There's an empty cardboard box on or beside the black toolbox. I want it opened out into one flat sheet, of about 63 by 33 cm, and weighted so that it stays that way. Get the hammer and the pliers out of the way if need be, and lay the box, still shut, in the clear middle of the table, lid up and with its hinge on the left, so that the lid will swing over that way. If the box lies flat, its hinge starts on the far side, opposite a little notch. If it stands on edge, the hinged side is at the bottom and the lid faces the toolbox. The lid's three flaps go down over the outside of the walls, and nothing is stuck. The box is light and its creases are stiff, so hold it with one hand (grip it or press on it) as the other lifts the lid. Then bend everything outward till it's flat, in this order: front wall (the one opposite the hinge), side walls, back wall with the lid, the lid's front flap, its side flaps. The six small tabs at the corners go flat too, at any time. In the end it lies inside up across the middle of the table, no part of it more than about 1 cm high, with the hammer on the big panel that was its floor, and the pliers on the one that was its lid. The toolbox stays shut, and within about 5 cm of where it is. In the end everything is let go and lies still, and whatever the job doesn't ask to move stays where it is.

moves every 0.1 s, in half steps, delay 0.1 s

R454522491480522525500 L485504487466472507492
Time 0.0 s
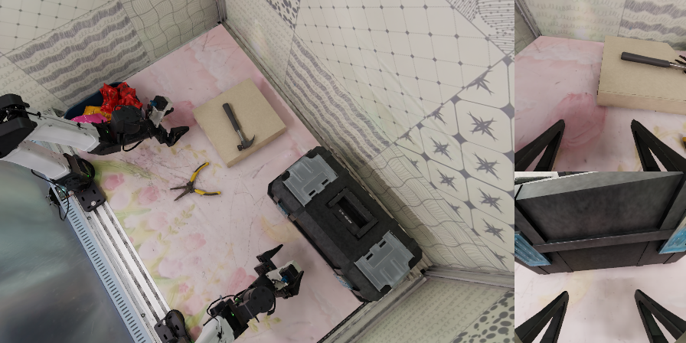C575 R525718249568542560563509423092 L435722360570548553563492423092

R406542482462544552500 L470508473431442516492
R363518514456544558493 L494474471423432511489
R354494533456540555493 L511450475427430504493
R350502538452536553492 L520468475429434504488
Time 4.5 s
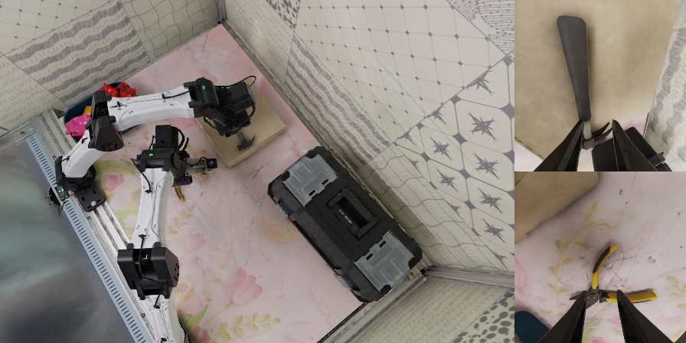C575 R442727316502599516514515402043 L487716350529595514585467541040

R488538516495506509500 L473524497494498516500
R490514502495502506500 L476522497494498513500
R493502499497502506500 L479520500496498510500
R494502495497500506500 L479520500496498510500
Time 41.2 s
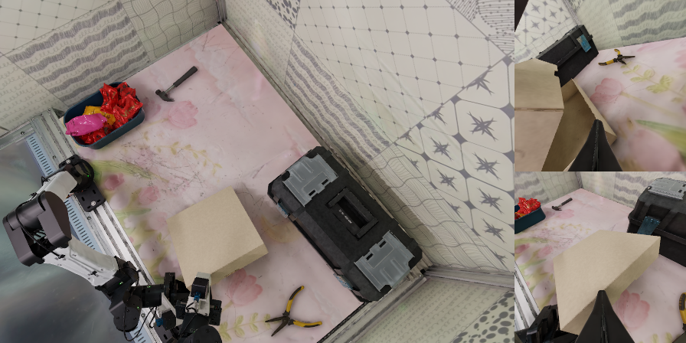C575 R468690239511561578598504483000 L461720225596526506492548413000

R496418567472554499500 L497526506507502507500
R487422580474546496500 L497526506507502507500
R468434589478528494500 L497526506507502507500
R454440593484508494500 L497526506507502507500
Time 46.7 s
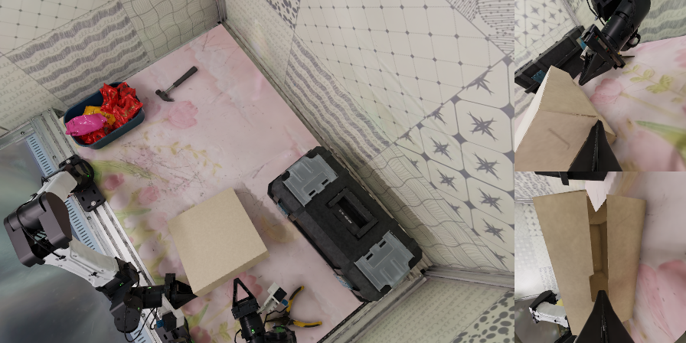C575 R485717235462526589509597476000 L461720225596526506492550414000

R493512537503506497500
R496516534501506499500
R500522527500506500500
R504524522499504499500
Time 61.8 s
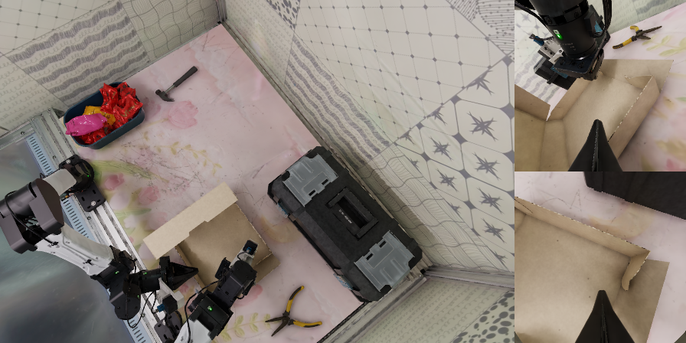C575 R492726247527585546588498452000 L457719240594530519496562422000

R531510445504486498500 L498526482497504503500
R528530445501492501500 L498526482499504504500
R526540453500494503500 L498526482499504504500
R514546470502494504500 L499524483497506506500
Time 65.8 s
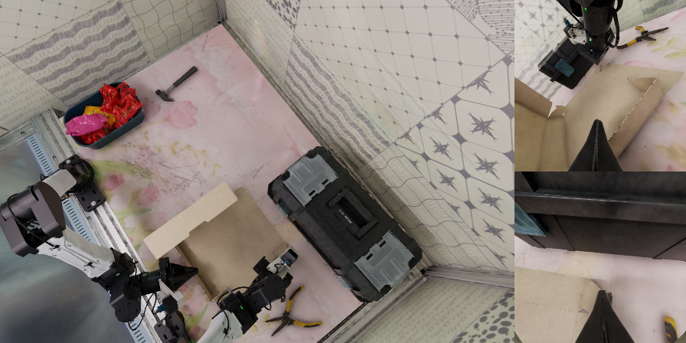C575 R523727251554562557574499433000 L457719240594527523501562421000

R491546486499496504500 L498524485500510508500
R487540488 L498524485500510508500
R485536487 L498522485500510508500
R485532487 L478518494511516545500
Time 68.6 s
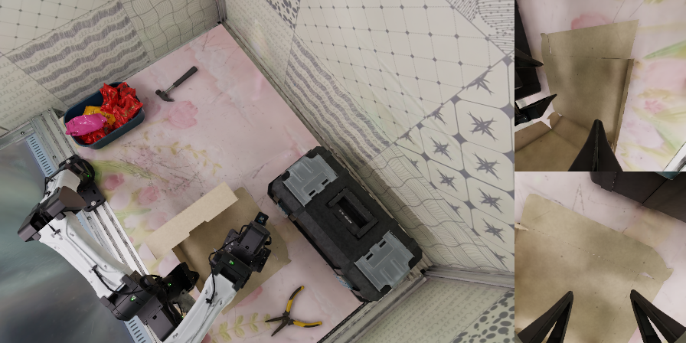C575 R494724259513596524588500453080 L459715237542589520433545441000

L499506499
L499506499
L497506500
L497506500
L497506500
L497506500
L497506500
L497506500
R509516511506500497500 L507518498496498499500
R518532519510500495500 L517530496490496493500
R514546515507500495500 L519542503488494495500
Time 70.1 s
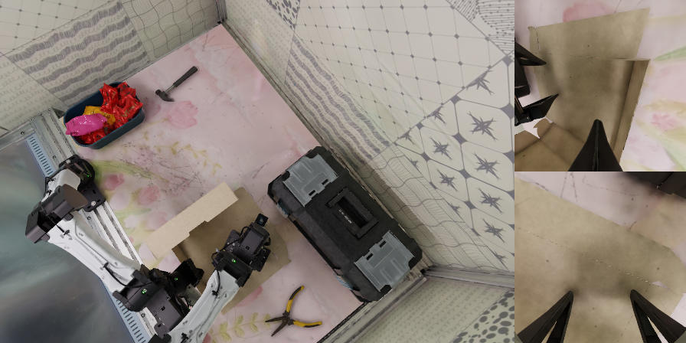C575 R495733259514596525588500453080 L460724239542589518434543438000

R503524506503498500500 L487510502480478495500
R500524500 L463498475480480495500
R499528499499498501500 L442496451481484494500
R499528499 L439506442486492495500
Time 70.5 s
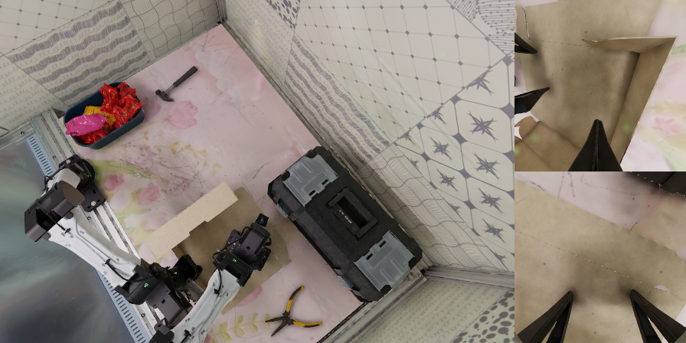C575 R495734259514596525588500453080 L458728241540590516439540431000

R499528499 L443518441490498496500
R499528499 L463530461493498499500
R499528499 L479534478494496500500
R499528499 L488538486494496500500
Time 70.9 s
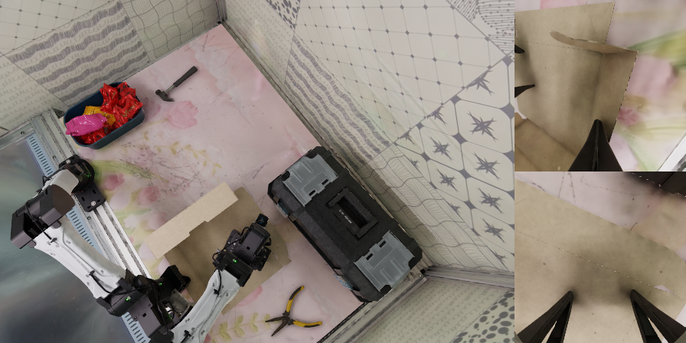C575 R495734259514596526588500453080 L449729232543590513441538429000

R499528499 L488542486
R499528499 L484550491500498503500
R499528499 L481556494
R499528499 L484552494
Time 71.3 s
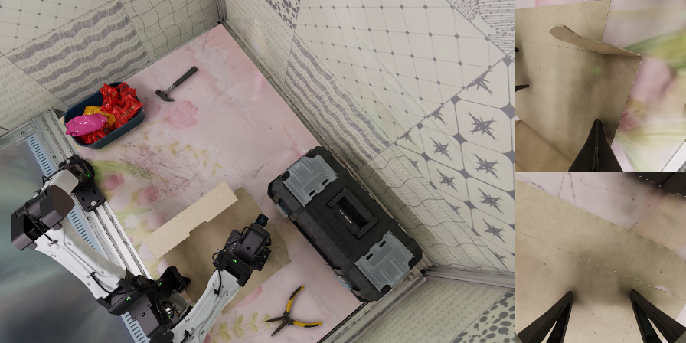C575 R495734259514596526588500453080 L449731232544589511442538428000

R499528499 L488548492500496503500
R499528499 L514500475482492490500
R499528499 L536456457463488478500
R499528499 L545446447448486472500
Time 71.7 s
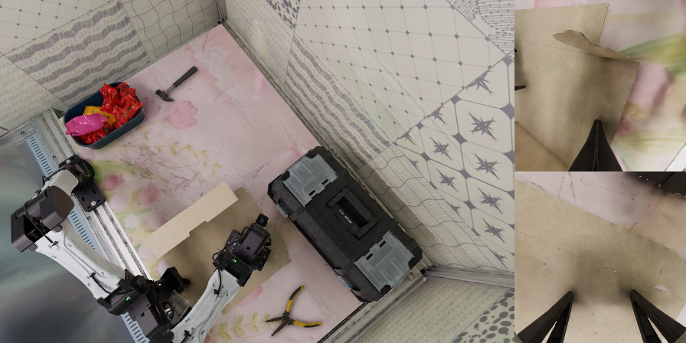C575 R495734259514596526588500453080 L449732230546588509444537426000

R499528499 L552438439437486468500
R499528499 L549442434430488470500
R499528499 L550452432426490474500
R499528499 L546460440423492481500
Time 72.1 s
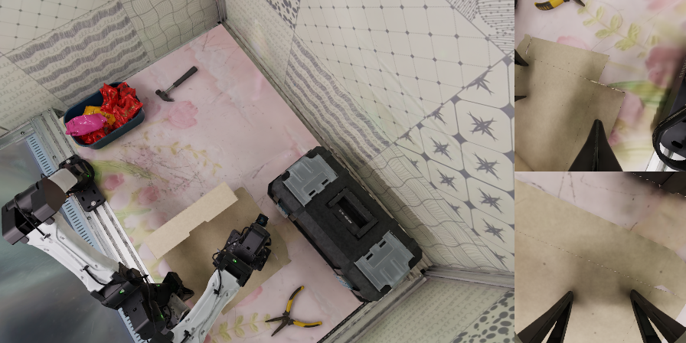C575 R495734259514596526588500453080 L454726223557581490451523416000

R499528499 L542458444417496484500
R499528499 L530480470429494492500
R499528499 L518500492442494499500
R499528499 L539502463462494501500
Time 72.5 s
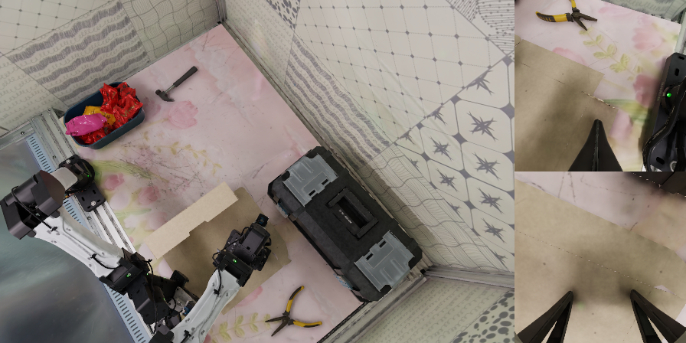C575 R495734259514596526588500453080 L457727219561574470455501411000

R499528499 L564498426479496500500
R499528499 L578490401483500492500
R499528499 L569508411487500494500
R497528497 L527534449491502498500
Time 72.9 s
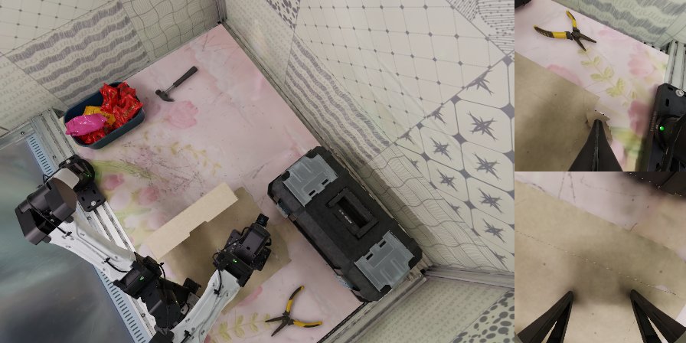C575 R495734259514596526588500453080 L467725213564568463458489410000

R497528497 L507550474
R497528497 L495554493
R497528497 L491558498
R497528497 L490564499
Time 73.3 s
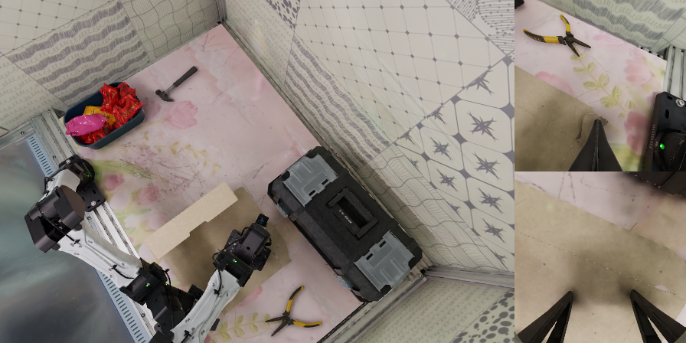C575 R495734259514596526588500453080 L470727208565565460458488410000

R497528497 L491564498499500504500
R497528497 L491560495
R497528497 L490558496500500506500
R497528497 L494548500503498503500
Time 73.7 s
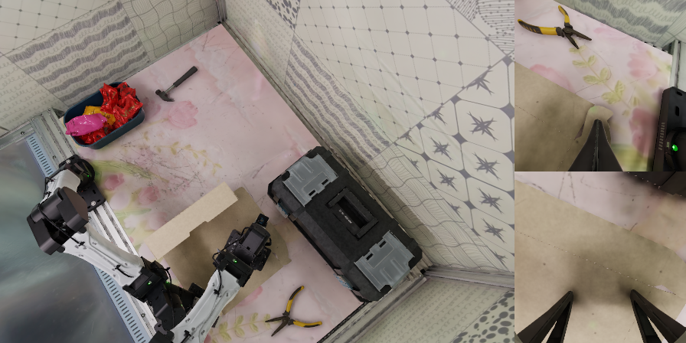C575 R495734259514596526588500453080 L470731209565565460458488410000

R497528497 L500542503506496500500
R497528497 L483514536518488495500
R497528497 L467490573531480493500
R497528497 L445468615555468496500
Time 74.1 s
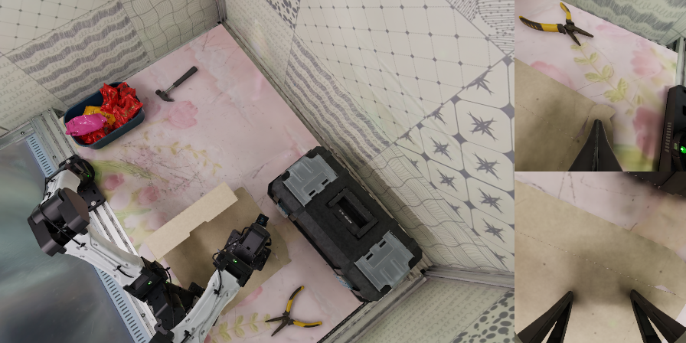C575 R495734259514596526588500453080 L468733211566566464460491409000

R497528497 L437444642572460498500
R497528497 L438424646579454496500
R497528497 L436424652582452496500
R497528497 L434428654582450496500
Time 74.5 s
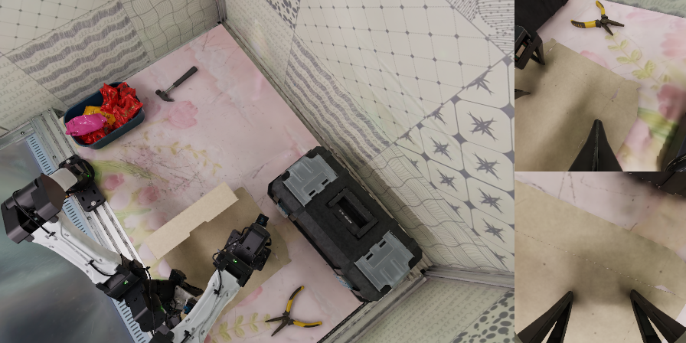C575 R495734259514596526588500453080 L459724227571571495475519405000

R497528497 L438418649579450493500
R497528497 L455414613563458492500
R497528497 L469414580550466489500
R497528497 L484438550533478490500
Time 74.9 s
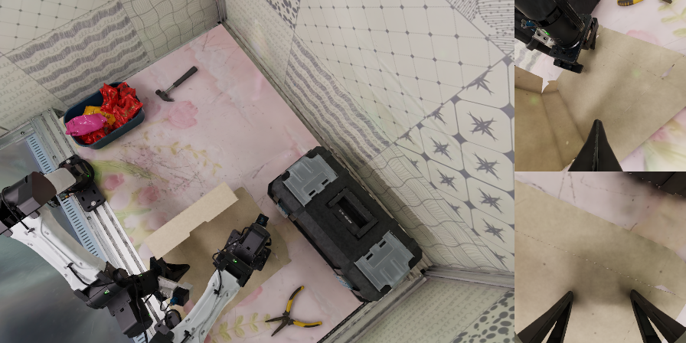C575 R495734259514596526588500453080 L451713243569566532494549413000

R497528497 L489470536524486495500
R497528497 L490498529520492499500
R497528497 L494504519514494499500
R497528497 L498504511511496499500
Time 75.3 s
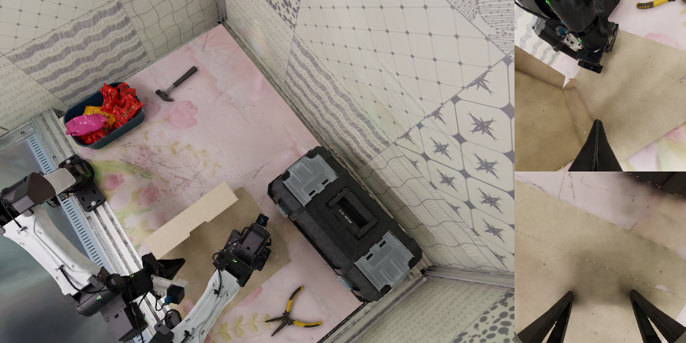C575 R495734259514596526588500453080 L450707247568561541500555417000

R497528497 L500504508510496498500
R497528497 L500504506507496498500
R497528497 L501506501506498500500
R497528497 L500504500
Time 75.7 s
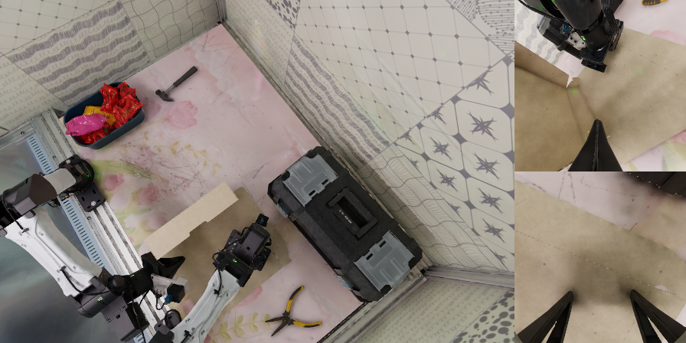C575 R495734259514596526588500453080 L449707249568559544502558419000

R497528497
R497528497
R497528497
R497528497
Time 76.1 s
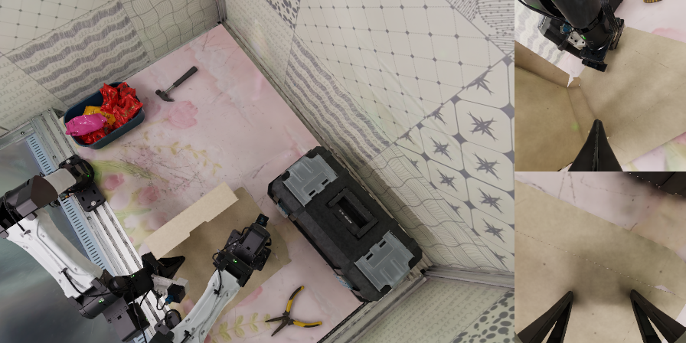C575 R495734259514596526588500453080 L449707249567558545502559420000

R497528497 L491458510506502497500
R497528497 L480416519510504495500
R497528497 L464416540501500493500
R497528497 L452422556490496491500
R497528497 L439446580481492491500
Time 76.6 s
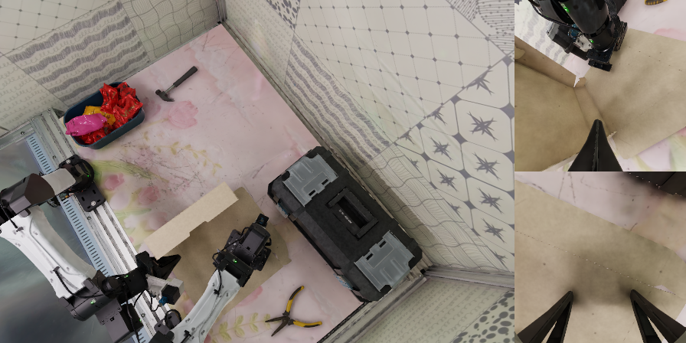C575 R495734259514596526588500453080 L448703249568557546501563422000

R497528497 L434476588480492495500
R497528497 L431502589480492498500
R497528497 L431516583476492500500
R497528497 L433534577473490503500
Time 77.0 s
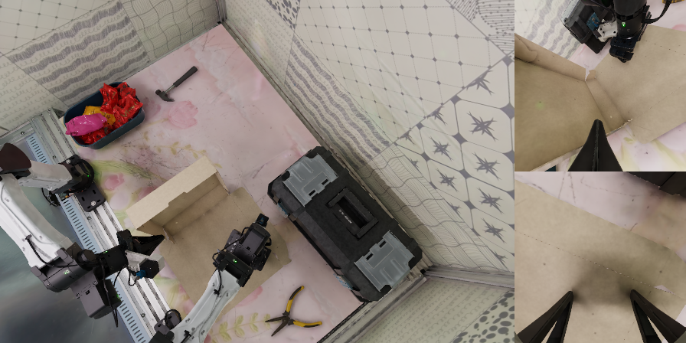C575 R495734259514596526588500453080 L436696264569557544506557418000

R497528497 L437546575471490506500
R497528497 L441558571471488506500
R497528497 L443568567471490509500
R497528497 L446564557471490509500
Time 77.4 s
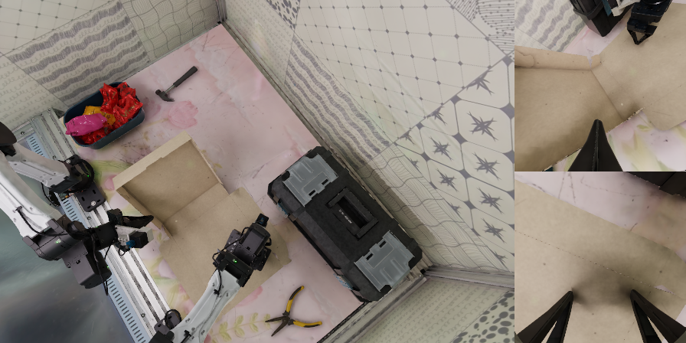C575 R495734259514596526588500453080 L426702277566561543510550414000

R497528497 L452560548469490507500
R497528497 L458556538468490506500
R497528497 L463560532468490506500
R497528497 L467568527471492509500
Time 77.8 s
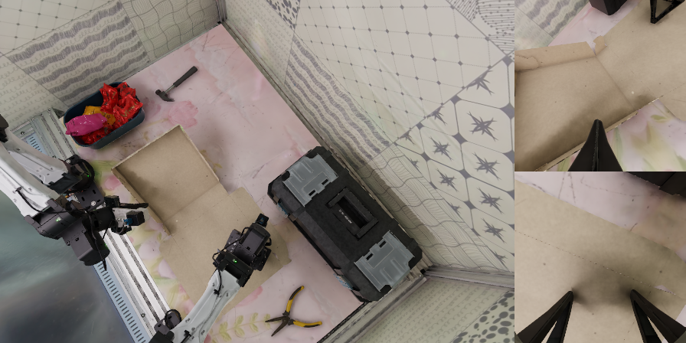C575 R495734259514596526588500453080 L419710287563567540514541410000

R497528497 L470574524474492508500
R497528497 L451580531484492521500
R497528497 L434582537492492533500
R497528497 L459506533475480518500
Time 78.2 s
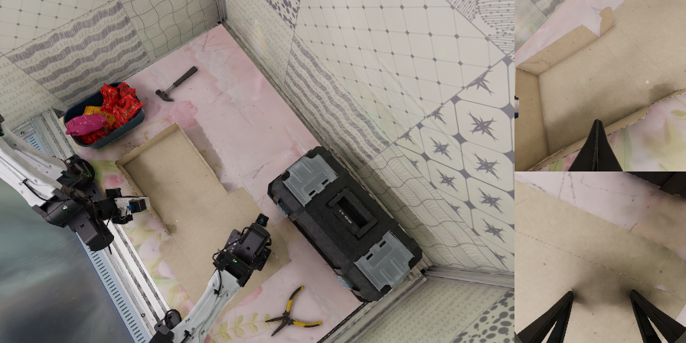C575 R495734259514596526588500453080 L414719293558572540517537409000

R497528497 L490430532457466499500
R497528497 L500422521461470492500
R497528497 L500448503473484494500
R497528497 L483500501490498508500
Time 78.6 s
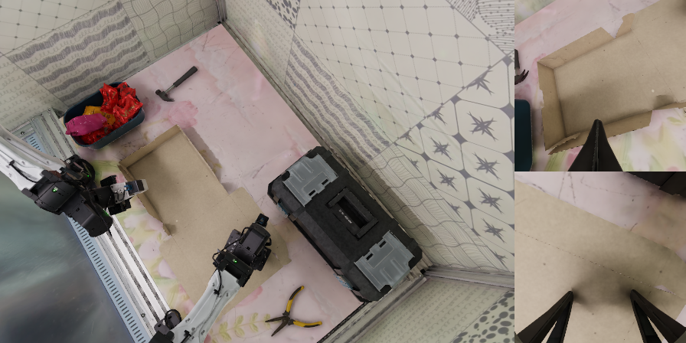C575 R495734259514596526588500453080 L414712298554576537531523408000

R497528497 L480520501496500513500
R497528497 L486516498495500509500
R497528497 L490514496493502505500
R497528497 L491510498494502503500
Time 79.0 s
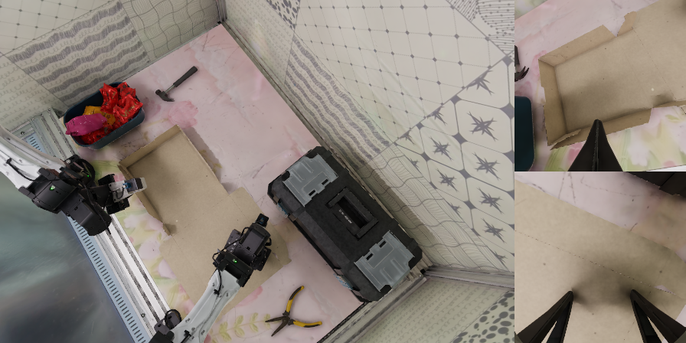C575 R495734259514596526588500453080 L412711298552577536532522408000

R497528497 L493508499
R497528497 L497502497
R497528497
R497528497
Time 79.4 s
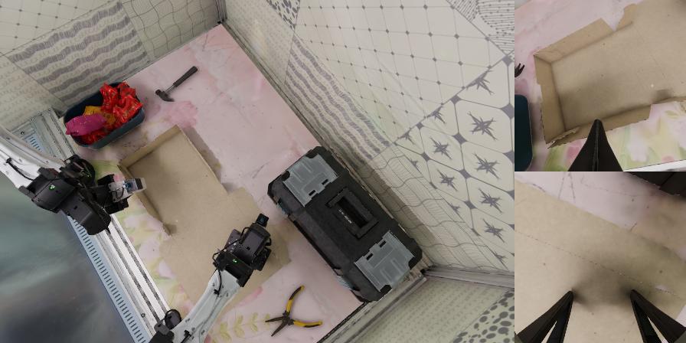C575 R495734259514596526588500453080 L411712298551579534531520407000

R497528497
R497528497
R497528497
R497528497
R497528497 L524512524477492501500
R497528497 L545524546456486504500
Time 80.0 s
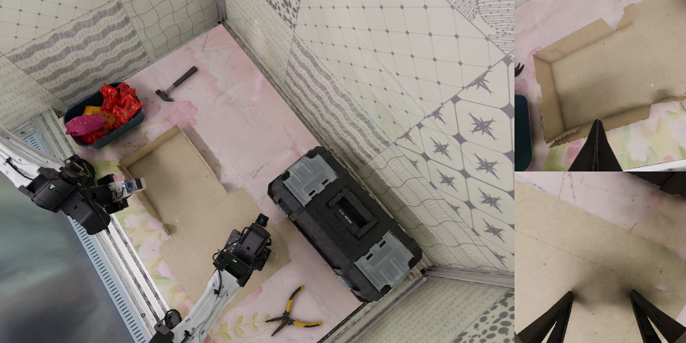C575 R495734259514596526588500453080 L411712298550580533531519407000

R497528497 L561528593453474498500
R497528497 L572522605457476491500
R497528497 L561532614473484492500
R497528497 L549544622486490495500
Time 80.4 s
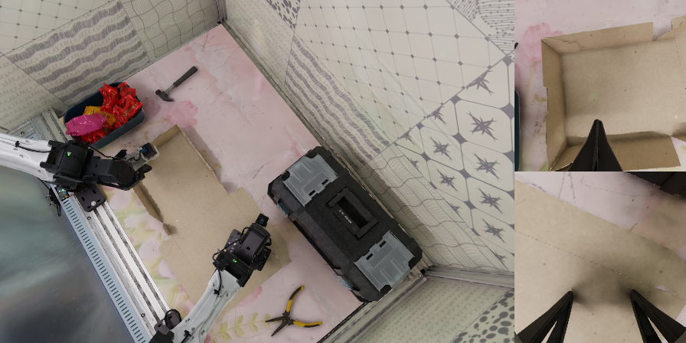C575 R495734259514596526588500453080 L417717318542586529554502416000

R497528497 L521550584494508500500
R497528497 L504546549496520502500
R497528497 L487526545500520494500
R497528497 L474512568502512491500
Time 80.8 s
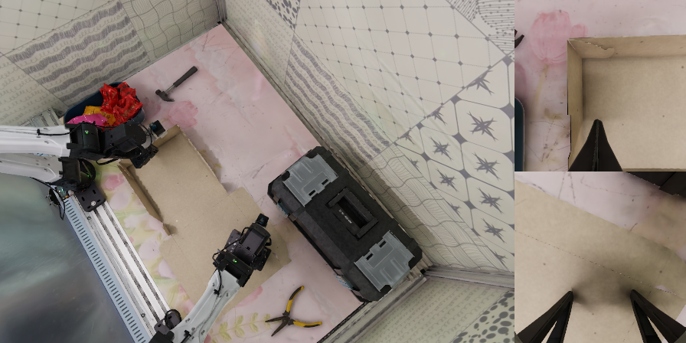C575 R495734259514596526588500453080 L416725333536589528560501420000

R497528497 L473510575504502490500
R497528497 L482510562505502488500
R497528497 L495520538505504491500
R497528497 L503524527504502493500
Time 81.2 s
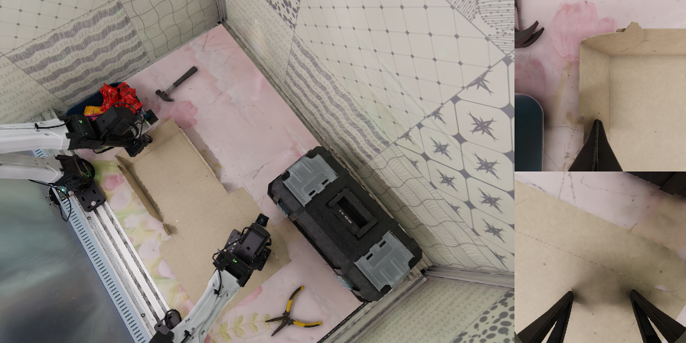C575 R495734259514596526588500453080 L409729344537589528562500421000

R497528497 L508526518504502493500
R497528497 L509526514504502493500
R497528497 L504528504503502494500
R497528497 L501532499500502497500
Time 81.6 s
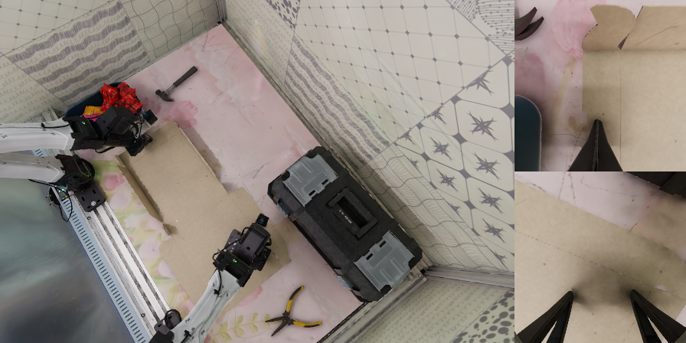C575 R495734259514596526588500453080 L407734346537588529562500421000

R497528497 L476546479491502510500
R497528497 L500500500500500500500
R497528497 L500500500
R497528497 L509494505
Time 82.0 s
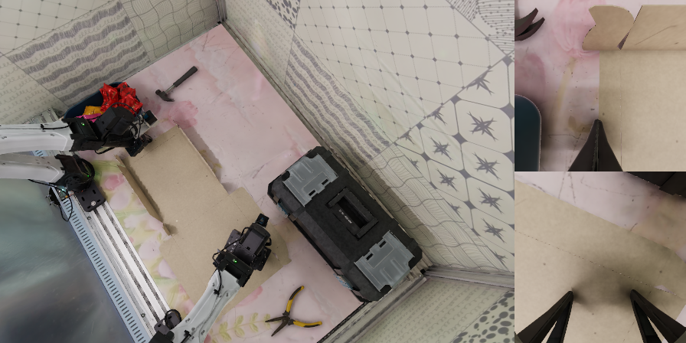C575 R495734259514596526588500453080 L407734345538588530562500421000

R497528497 L507496504
R497528497 L506470514499486501500
R497528497 L505442524499474501500
R497528497 L552436499508472488518
R497528497 L599440465517478475518
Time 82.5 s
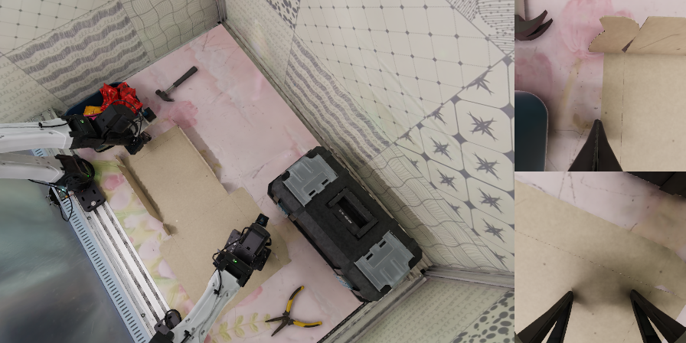C575 R495734259514596526588500453080 L408730347535588532566501425002

R497528497 L621466423516488474531
R497528497 L623474420516486474518
R497528497 L629470425517484472527
R497528497 L634466426518484468518
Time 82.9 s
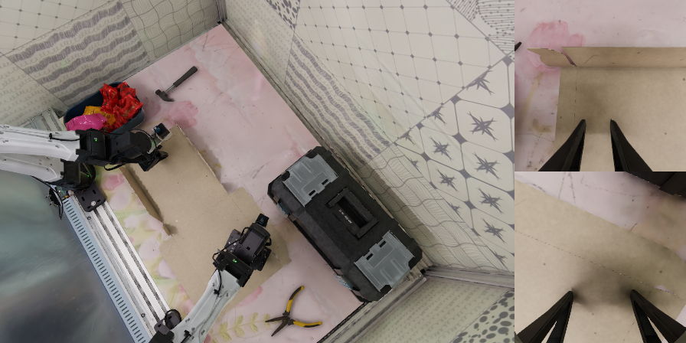C575 R495734259514596526588500453080 L423728331541584535562502422039

R497528497 L635466425518486468528
R497528497 L633468424518486468519
R497528497 L636472412515494471527
R497528497 L641476401513502474518
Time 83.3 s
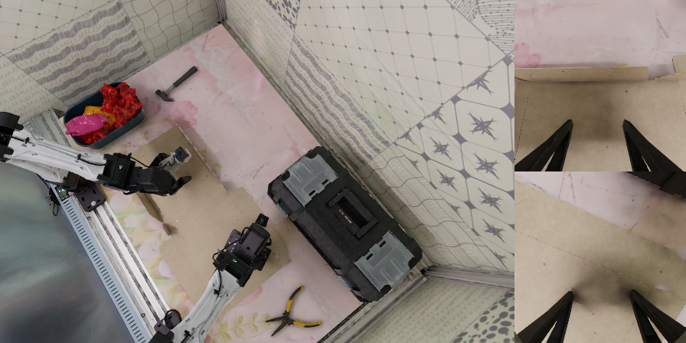C575 R495734259514596526588500453080 L442727315549577541561503421074

R497528497 L627484442509506481510
R497528497 L614492490504506487500
R497528497 L607496548502498491500
R497528497 L614498576502496491500
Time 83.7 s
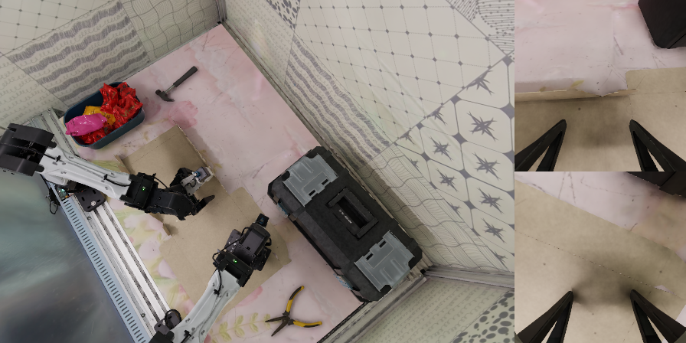C575 R495734259514596526588500453080 L459726304556572540557502418088

R497528497 L604506567501496490500
R496528496 L586514551499498489500
R497528494 L555522525500498492500
R497528494 L534526507500500492500
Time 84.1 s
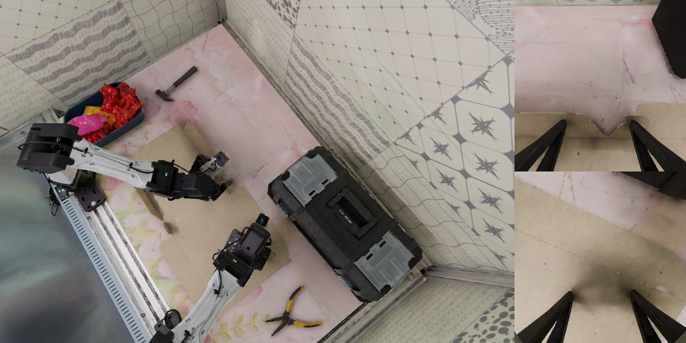C575 R496734260514595527588500453080 L472728316555571544561501421088

R494528495 L522526496500500492500
R495528493 L515528492500502492500
R495528493 L505542491498502496500
R495528493 L498554493500502500500
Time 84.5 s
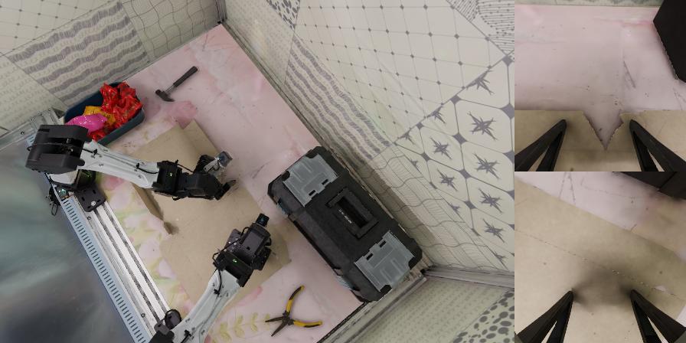C575 R496734260514595527588500453080 L474731317557569544562499421088

R495528493 L471570493498502520500
R497528494 L443584492498502536500
R495528493 L437530489487498542500
R494528495 L431486484478494548500
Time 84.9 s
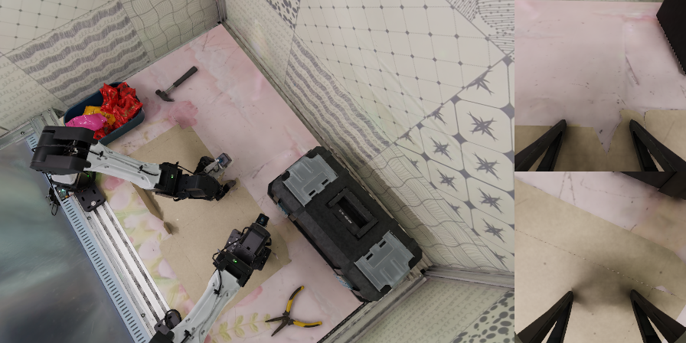C575 R496734260514595527588500453080 L474734317557569545562500422088

R497528494 L396474457469494555500
R495528493 L373464429466494553500
R495528493 L361462410464494549500
R495528493 L363462395463494544500
